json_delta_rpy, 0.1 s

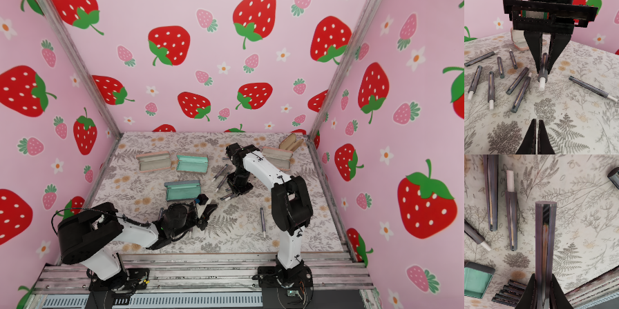R 300 -128 103, -8 13 -99, -82 -57 -1, 14. L 235 -33 103, 58 -77 -27, -79 -61 3, 3. Camera -148 -78 893, 65 -3 -76, -2 -100 3

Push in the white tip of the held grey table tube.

{"right": {"position": {"x": 0.5, "y": 2.7, "z": 0.3}, "rotation": {"roll": 0.0, "pitch": 0.1, "yaw": 0.3}, "grip": 0.00}, "left": {"position": {"x": 1.6, "y": -1.8, "z": -0.1}, "rotation": {"roll": -0.2, "pitch": -0.5, "yaw": -0.1}, "grip": 0.03}}
